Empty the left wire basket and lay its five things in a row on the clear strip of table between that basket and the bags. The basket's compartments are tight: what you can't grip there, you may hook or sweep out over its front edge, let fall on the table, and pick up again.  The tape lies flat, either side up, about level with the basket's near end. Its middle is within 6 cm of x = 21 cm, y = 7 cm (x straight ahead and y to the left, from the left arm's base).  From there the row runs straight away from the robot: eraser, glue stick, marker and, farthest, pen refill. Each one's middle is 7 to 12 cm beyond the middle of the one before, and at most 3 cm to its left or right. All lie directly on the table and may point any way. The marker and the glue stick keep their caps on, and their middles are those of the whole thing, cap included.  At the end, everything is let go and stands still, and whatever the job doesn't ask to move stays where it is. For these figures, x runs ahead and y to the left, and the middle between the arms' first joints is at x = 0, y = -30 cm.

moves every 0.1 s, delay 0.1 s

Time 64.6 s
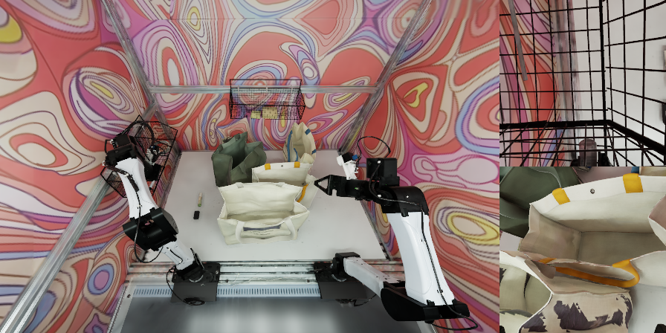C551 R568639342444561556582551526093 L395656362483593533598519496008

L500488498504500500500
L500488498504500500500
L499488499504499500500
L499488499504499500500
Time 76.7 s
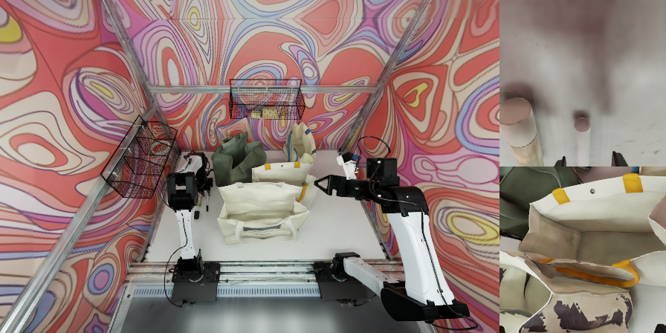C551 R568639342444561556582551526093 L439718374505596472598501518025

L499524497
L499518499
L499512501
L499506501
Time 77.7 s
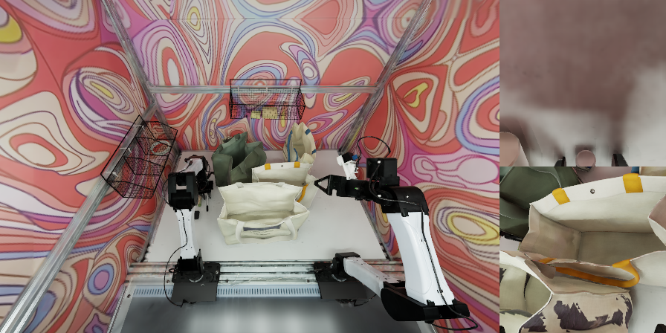C551 R568639342444561556582551526093 L439724373505596472598500518025

L500505501501500500475
L500505501501500500491
L500505501501500500493
L500505501501500500493
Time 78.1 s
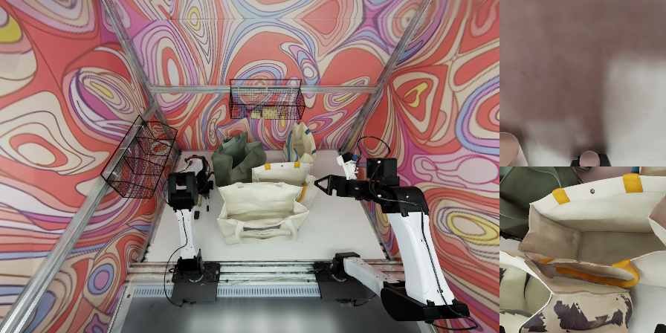C551 R568639342444561556582551526093 L439724373505596472598500518008

L500505501501500500493
L499500501
L499496501502500501493
L498487501504500501493
L498478501505500501493
L497470501506500501493
L497462502507500502493
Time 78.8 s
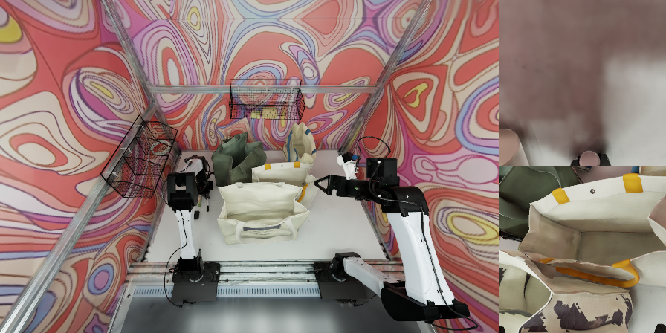C551 R568639342444561556582551526093 L439723373505596473598499518008

L497463502507500502493
L498469500505500502493
L498477498
L499482497
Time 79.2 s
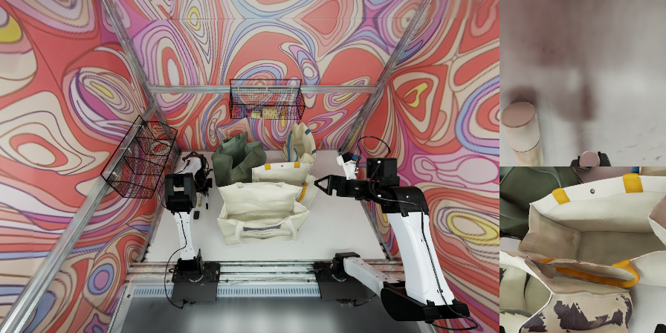C551 R568639342444561556582551526093 L438718375505598479598499518008

L499483496
L499483496
L499483497
L499486499
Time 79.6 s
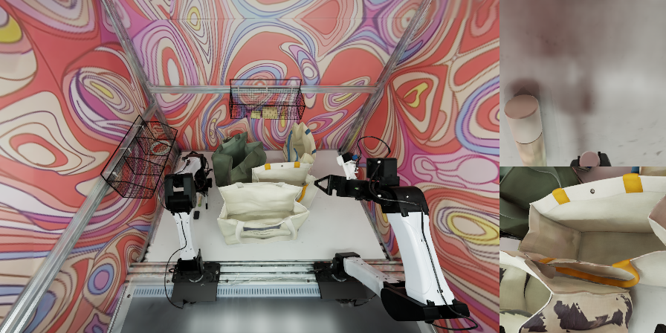C551 R568639342444561556582551526093 L438717374504598479598500518008

L500492500
L500497502
L500499503
L500500503
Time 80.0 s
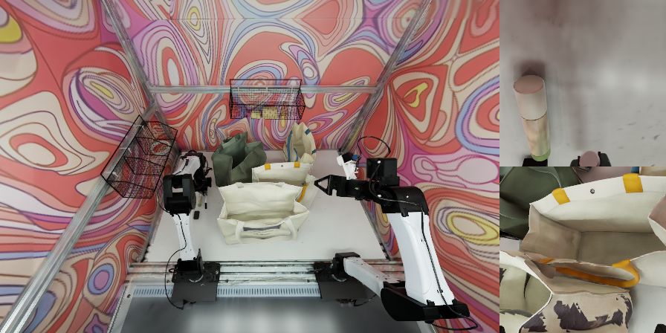C551 R568639342444561556582551526093 L438714373504598479598500518008

L500501502
hold
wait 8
L498493500504500500493
L497484499508500501493
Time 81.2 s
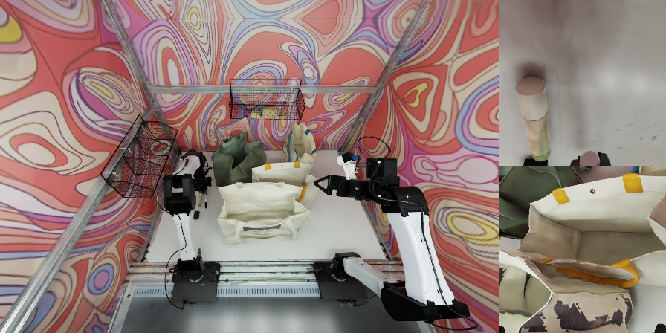C551 R568639342444561556582551526093 L438714374504598480598500518008

L493468497515500502493
L489453497522500504493
L487445499526500505493
L486445500528501505493
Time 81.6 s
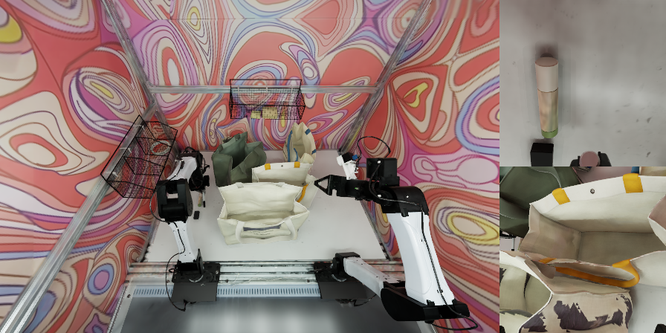C551 R568639342444561556582551526093 L436704372502600494598499519008

L487449502527500506493
L488453502525499507493
L490453505523495508493
L492452507523491508493
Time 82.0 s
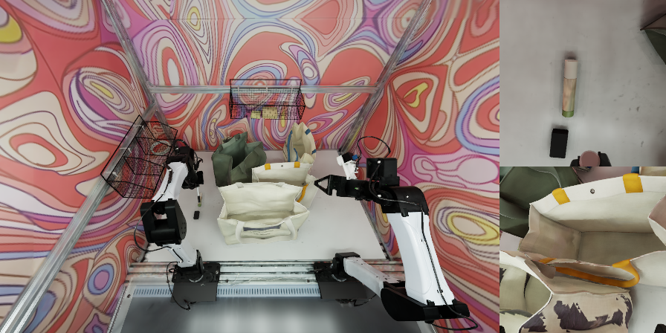C551 R568639342444561556582551526093 L433686371496598522598499520008

L493451508522487509493
L494450507522485508493
L495448507522484508493
L494444508524482508493
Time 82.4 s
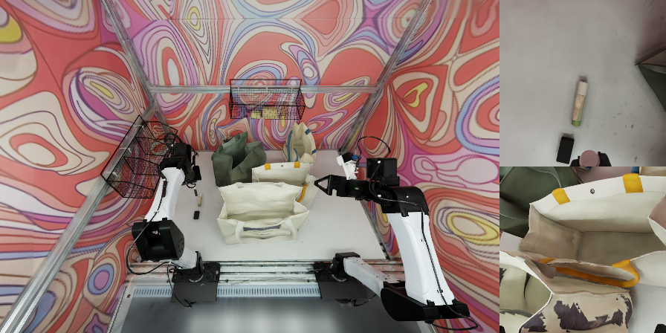C551 R568639342444561556582551526093 L431671371485590540595502531008

L491439510525481509493
L489436512525480510493
L482435514523478511493
L478435515520477512493
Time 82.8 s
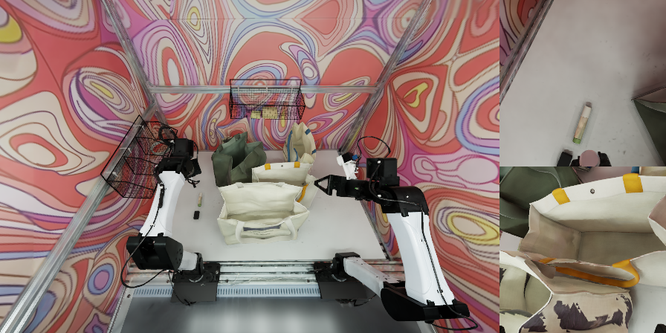C551 R568639342444561556582551526093 L430655372470579554589502546008

L474437514517475512493
L473444514513474512493
L472450512511474512493
L472451510510474512493
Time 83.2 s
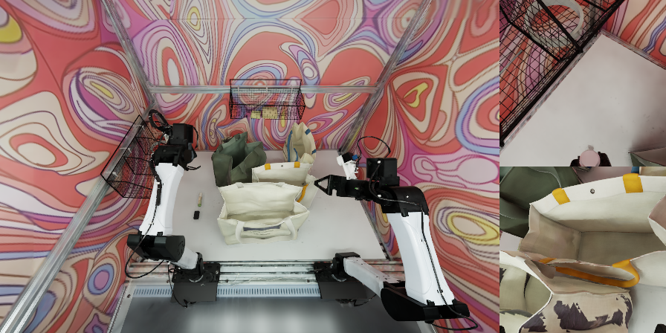C551 R568639342444561556582551526093 L424633377450564559576500565008

L476459506508477511493
L480467504506480510493
L487485500501487507493
L492497499499492505493
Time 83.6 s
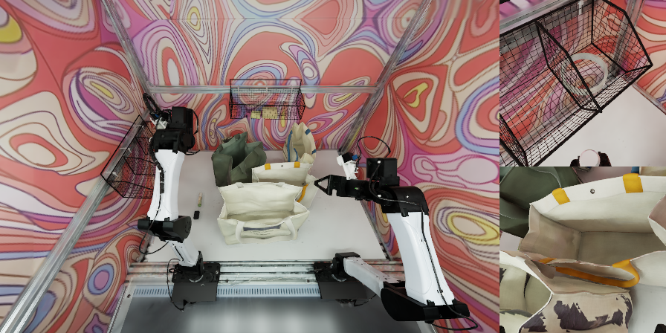C551 R568639342444561556582551526093 L418618380434552554562497579008

L496504499498495504493
L498504502499497503493
L499503503499498502493
L500502504
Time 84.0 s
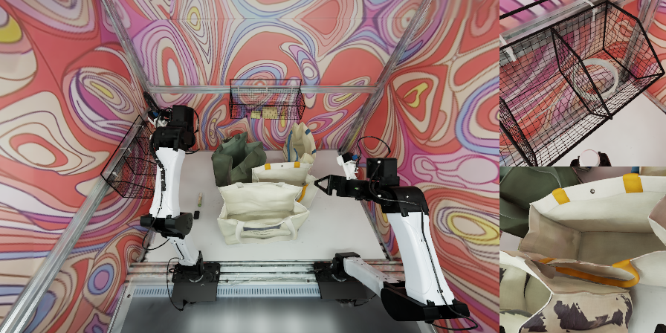C551 R568639342444561556582551526093 L416618379430551550558500581008

L500502504
L500501504
L500500503
L500499502
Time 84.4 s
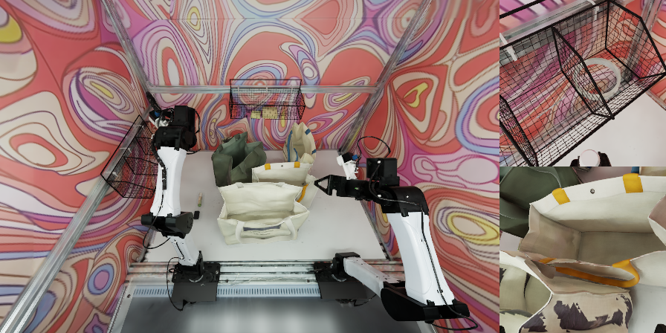C551 R568639342444561556582551526093 L416619380429551549557501582008

L500499502
L500498502
L500498501
hold
hold
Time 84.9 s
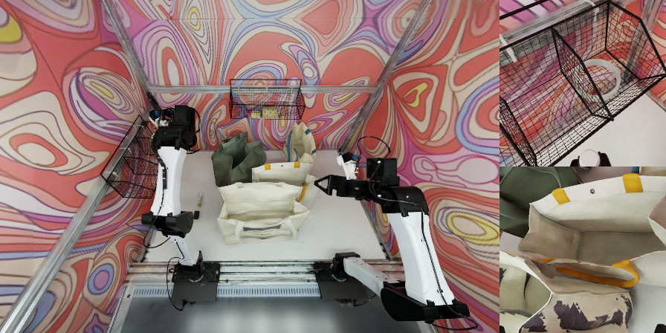C551 R568639342444561556582551526093 L416619380429551549557501582008

hold
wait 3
L492498502501497502493
L483497503502494504493
L469495506504490508493
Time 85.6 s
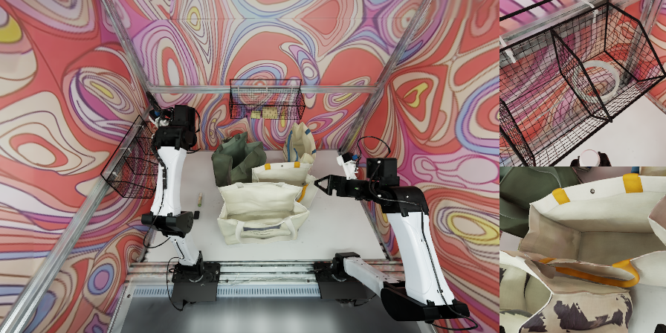C551 R568639342444561556582551526093 L416618381429550549557500582008

L458496509504487511493
L462498508502489510493
L462498509501490510493
L462501511500491510493
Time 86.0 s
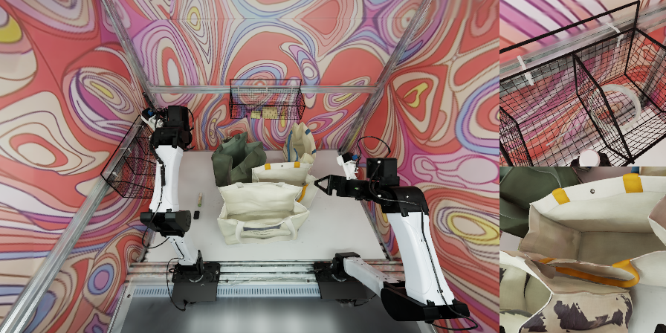C551 R568639342444561556582551526093 L405618383420542542547501588008

L470506510498493508493
L469513512495494508493
L468516514493495508493
L473513510494496506493
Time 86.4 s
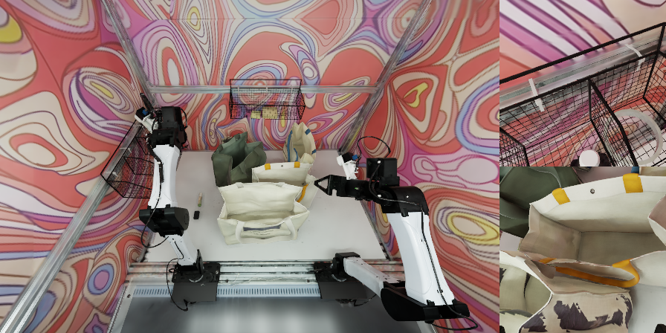C551 R568639342444561556582551526093 L396619385414536536540505591008

L472516510494495506493
L473518510494495506493
L473524508495492505493
L475528506495491504493
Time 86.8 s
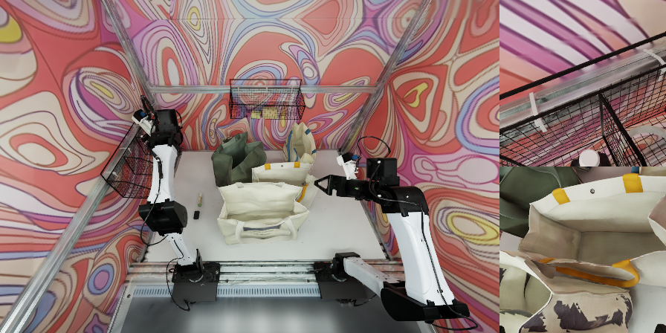C551 R568639342444561556582551526093 L387624388410533529534512593008

L484523504497493503493
L489520501498494502493
L491516498500495501493
L491516498500494501493
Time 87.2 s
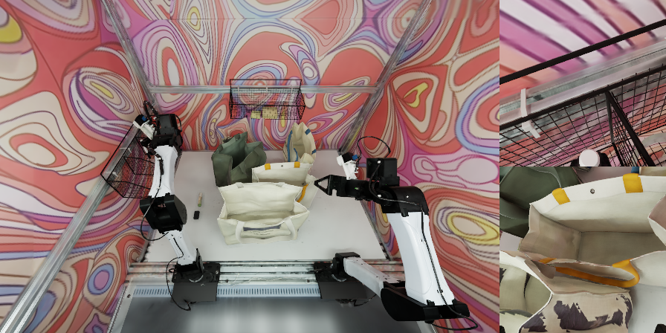C551 R568639342444561556582551526093 L383631389408532522528516595008

L492515498500495500493
L493513498500496500493
L494514498499497500493
L494516498
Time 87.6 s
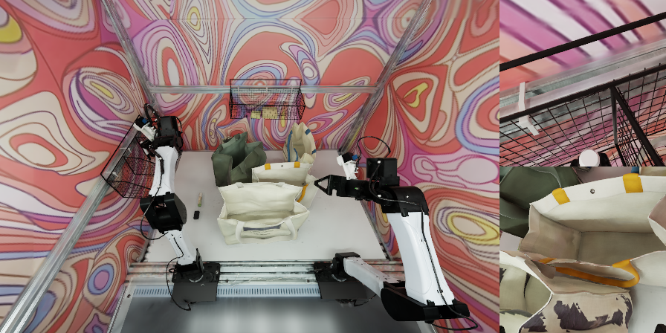C551 R568639342444561556582551526093 L382634389407531520525515596008

L495512498
L495510498
L496509497
L496508497
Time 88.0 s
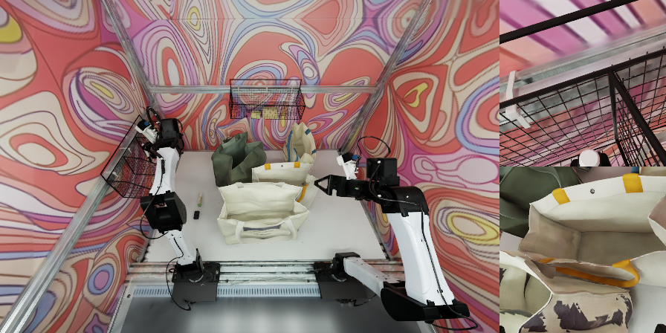C551 R568639342444561556582551526093 L382637389407532519525517595008

L496505496
L496500495
L496500495
L496500495
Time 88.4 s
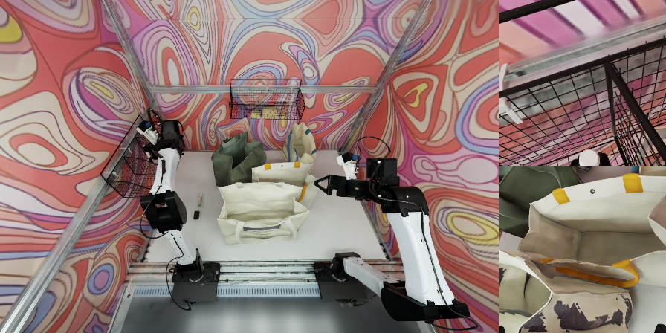C551 R568639342444561556582551526093 L382639390407532519525517595008

L496499494
L497499495
L499500496
L500500497
